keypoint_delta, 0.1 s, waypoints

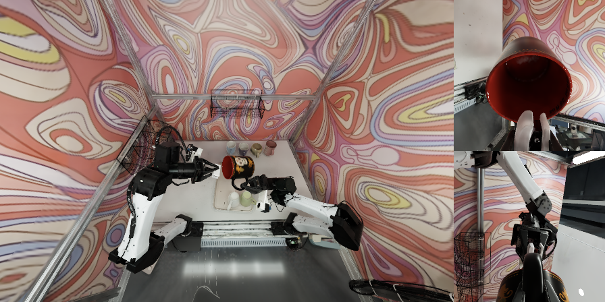R 76 511 229, -90 -37 -24, 40 -91 -9, 16. L -46 450 270, 90 36 25, 35 -93 10, 28. Camera 903, 0 77 63, 100 -1 0

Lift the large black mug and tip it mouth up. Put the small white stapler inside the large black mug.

R502510494507486498495514499 L500499500491528498510476503
